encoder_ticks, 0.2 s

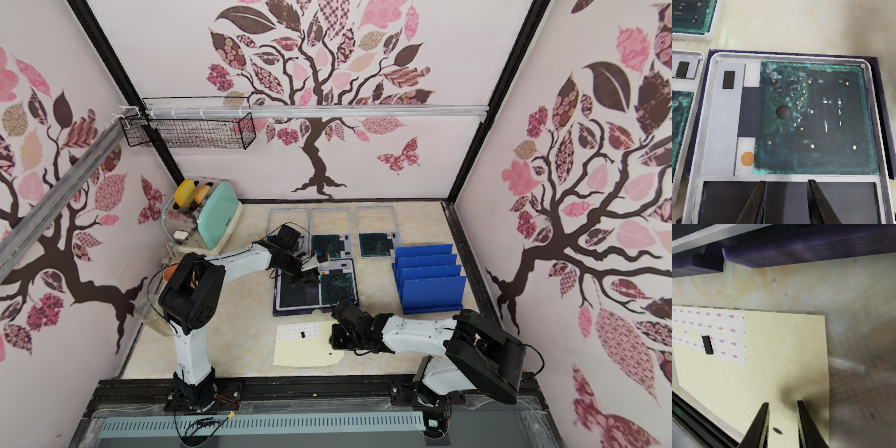R joints 56 78 26 -8 -10 57, 136 -52 20, 14 50 -85, 8 -87 -49, 19. L joints -29 114 73 -25 33 47, 335 6 55, 2 -64 -77, -100 -8 4, 28. Camera -127 -62 892, 64 0 -77, -2 -100 -1
2682,2934,2345,1958,1939,2693,19,1715,3345,2884,1758,2427,2584,28

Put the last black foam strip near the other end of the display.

2684,2949,2340,1991,1944,2693,18,1684,3222,2750,1832,2388,2515,29
